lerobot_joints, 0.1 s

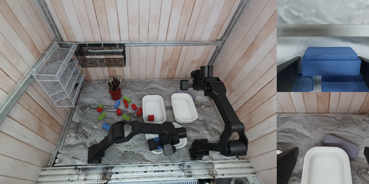R joints 1 71 74 -45 1 0, 355 -301 275, 74 0 -67, 0 -100 0, 86. L joints -82 124 95 -62 0 85, 56 -100 27, 0 1 -100, -21 98 1, 71. Camera -199 56 875, 64 -2 -77, -3 -100 0
{"right_j1.pos": 1.0, "right_j2.pos": 71.5, "right_j3.pos": 74.1, "right_j4.pos": -45.0, "right_j5.pos": 0.9, "right_j6.pos": 0.4, "right_grip.pos": 100, "left_j1.pos": -82.2, "left_j2.pos": 124.4, "left_j3.pos": 95.2, "left_j4.pos": -61.6, "left_j5.pos": 0.1, "left_j6.pos": 85.5, "left_grip.pos": 82}

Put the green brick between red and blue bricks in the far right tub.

{"right_j1.pos": 1.0, "right_j2.pos": 71.5, "right_j3.pos": 74.1, "right_j4.pos": -45.0, "right_j5.pos": 0.9, "right_j6.pos": 0.4, "right_grip.pos": 100, "left_j1.pos": -82.1, "left_j2.pos": 124.2, "left_j3.pos": 95.5, "left_j4.pos": -62.1, "left_j5.pos": 0.1, "left_j6.pos": 85.7, "left_grip.pos": 86}
